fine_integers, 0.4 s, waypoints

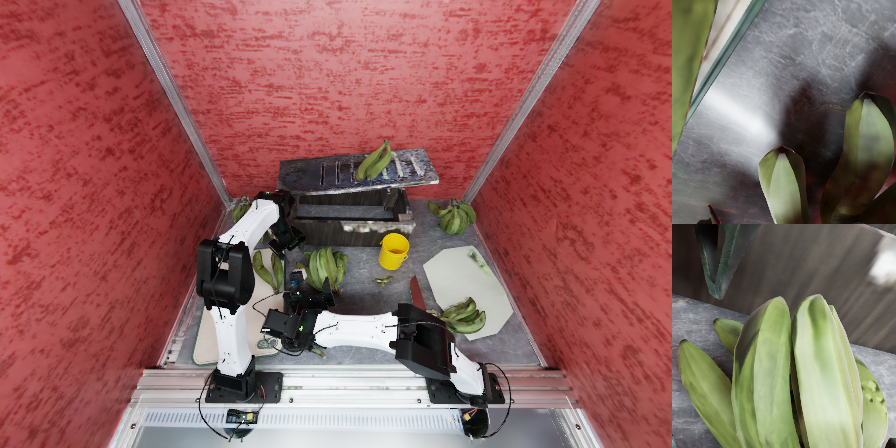R 261 126 124, 94 -8 -32, 1 -96 29, 87. L 375 202 104, -9 -19 -98, 70 -71 7, 54. Camera -51 59 797, 63 -1 -77, 0 -100 1
26071,12601,12418,23671,2609,16740,8733,37549,20185,10427,27759,11197,-2317,5444

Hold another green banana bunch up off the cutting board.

33070,11626,11099,23876,2570,16726,8768,37626,20171,10423,27753,11192,-2294,5381
